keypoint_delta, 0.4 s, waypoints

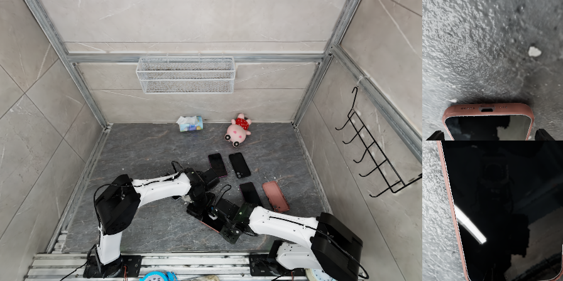R 76 864 234, -13 99 10, 60 0 80, 0. L -26 853 312, 18 97 -13, 53 1 85, 72. Camera 888, 0 77 64, 100 0 0

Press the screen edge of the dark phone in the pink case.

R512512494522503489522502489 L500501500497501494501500502
